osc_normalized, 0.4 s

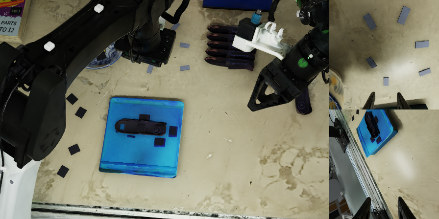R 254 -129 139, -34 56 -76, 59 -50 -64, 39. L 372 71 47, 1 0 -100, -29 -96 0, 29. Camera 3 2 860, 31 4 -95, 1 -100 -4

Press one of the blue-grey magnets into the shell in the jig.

[0.001, -0.002, -0.002, -0.003, -0.002, 0.001, 0.18, -0.005, -0.003, -0.083, 0.000, 0.000, 0.000, 0.39]
